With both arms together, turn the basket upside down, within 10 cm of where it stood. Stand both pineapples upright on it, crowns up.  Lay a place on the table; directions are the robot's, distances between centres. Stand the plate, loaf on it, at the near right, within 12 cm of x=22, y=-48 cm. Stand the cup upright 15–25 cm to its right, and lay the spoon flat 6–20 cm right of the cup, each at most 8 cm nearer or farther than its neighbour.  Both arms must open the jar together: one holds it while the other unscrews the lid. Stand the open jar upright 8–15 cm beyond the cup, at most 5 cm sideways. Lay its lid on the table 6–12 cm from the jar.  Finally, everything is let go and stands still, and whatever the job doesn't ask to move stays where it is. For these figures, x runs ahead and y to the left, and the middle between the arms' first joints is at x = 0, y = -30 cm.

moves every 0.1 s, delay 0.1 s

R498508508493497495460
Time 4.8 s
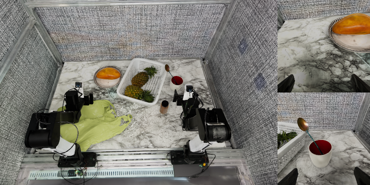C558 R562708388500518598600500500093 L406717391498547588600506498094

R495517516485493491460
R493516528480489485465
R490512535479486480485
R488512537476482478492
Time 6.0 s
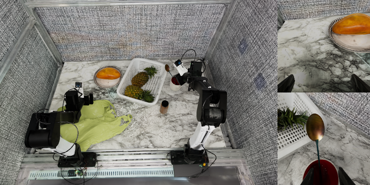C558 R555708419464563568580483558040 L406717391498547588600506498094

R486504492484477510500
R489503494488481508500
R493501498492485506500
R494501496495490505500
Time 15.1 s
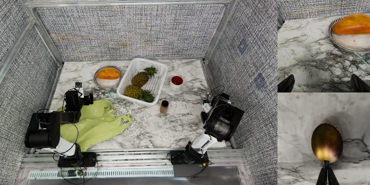C558 R596739345499600500600501502006 L406717391498547588600506498094

hold
hold
hold
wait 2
R500500500500500500534
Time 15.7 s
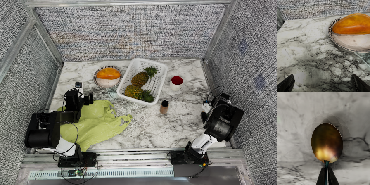C558 R596739344499600499600501502006 L406717391498547588600506498094

R500499500500500500534
R500499500500500500524
hold
hold
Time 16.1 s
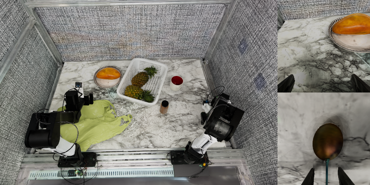C558 R596739344499600499600501502039 L406717391498547588600506498094

hold
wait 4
R498487498499500501540
R495474494498500503540
R489459500500498502523
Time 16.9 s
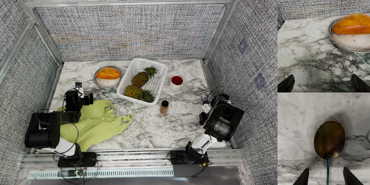C558 R595738343497600497600503502067 L406717391498547588600506498094

R484448508504495501500
R463453518509488502500
R443462525512482504500
R426472528513477506500
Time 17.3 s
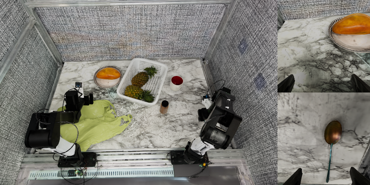C558 R590724346499600503599501510079 L406717391498547588600506498094

R421476530514477507500
R421479529514478508500
R422481529514479508500
R429481529514482508500
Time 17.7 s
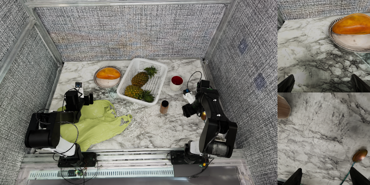C558 R566717354492599513592502540079 L406717391498547588600506498094

R434480531515484507500
R444478531514487507500
R449478530514489507500
R460482525511492506500
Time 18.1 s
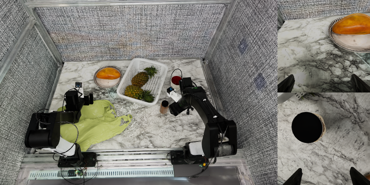C558 R547714359485597519581501559079 L406717391498547588600506498094

R466487520508494506500
R478491516506497505500
R485492515505499505500
R489492513504500504500
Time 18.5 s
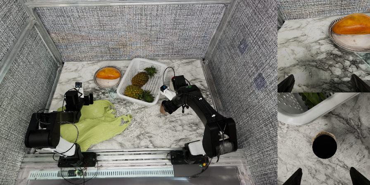C558 R539712361482596522576499565079 L406717391498547588600506498094

R489492512504500504500
R490492512504500504500
R490492511504500504500
R491493510504500504500
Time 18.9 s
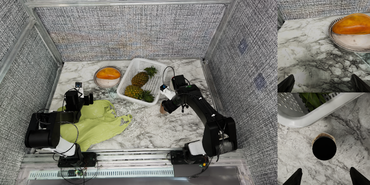C558 R538711362481595523576499565079 L406717391498547588600506498094

R494496507503500503500
R497498503
hold
hold
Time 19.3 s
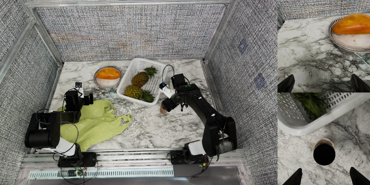C558 R537710364478594526576500565079 L406717391498547588600506498094

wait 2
R497510505501500500500
R493519511502500501500
R491529512
R493537508
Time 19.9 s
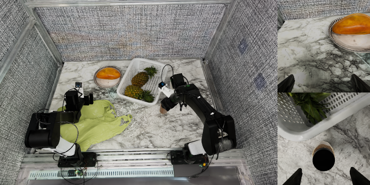C558 R535712367477593528576499565079 L406717391498547588600506498094

R495535505
R496529505500500499500
R497523503499500499500
R499520500
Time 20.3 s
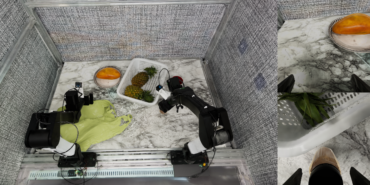C558 R533721369477594527575500566079 L406717391498547588600506498094

R502516497
R503512495
R503509495
R503509494
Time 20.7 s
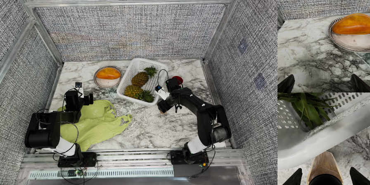C558 R532723370476593527575500566079 L406717391498547588600506498094

R504509493497501498500
R504509493497501498500
R504508494497501498500
R503505495
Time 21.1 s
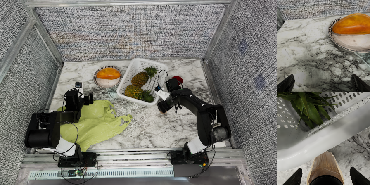C558 R532725369477594526576500565079 L406717391498547588600506498094

R503503497
R502501499
R502500499
hold
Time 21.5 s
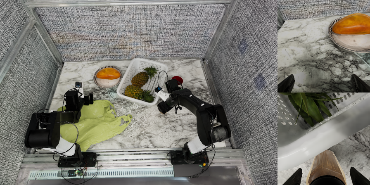C558 R532725369478594526576500565079 L406717391498547588600506498094

hold
hold
hold
hold
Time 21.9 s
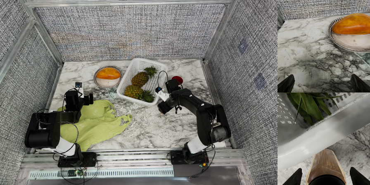C558 R533726368478594525576500565079 L406717391498547588600506498094

hold
hold
R500499501501500501460
R500499501501500501460
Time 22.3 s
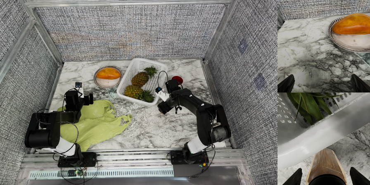C558 R533726368478594525576500565071 L406717391498547588600506498094

R499499501501500501472
R499499501501500501485
R500499501501500500485
R500499501501500500485
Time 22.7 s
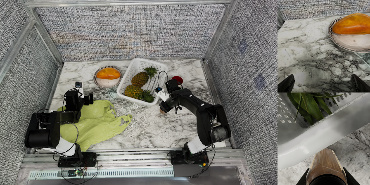C558 R533726368478594525576500565050 L406717391498547588600506498094

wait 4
R500491498499500500490
R501483494497500500490
R506472493
R511461494
R525462492501499502490
R539469488
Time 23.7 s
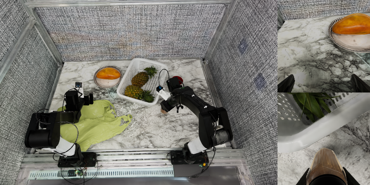C558 R535719367479595524577501564050 L406717391498547588600506498094

R551480482499497501490
R552488479499494501490
R549495479499493501490
R545499480499492501490
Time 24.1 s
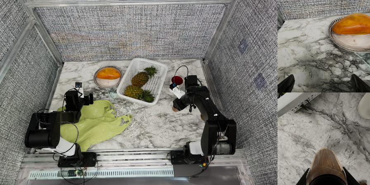C558 R553713365480594528580499560050 L406717391498547588600506498094

R538506482500491501490
R534510486501490500490
R521518490501491501490
R511523496501491501490
